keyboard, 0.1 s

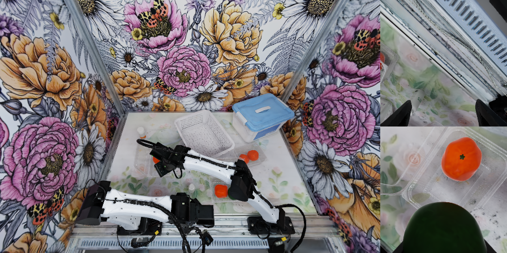R -131 772 365, -35 90 26, 77 11 63, 62. L 8 779 142, 15 98 15, -73 21 -65, 79. Camera 891, 0 77 64, 100 0 0

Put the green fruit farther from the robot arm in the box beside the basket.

R> f1 x5
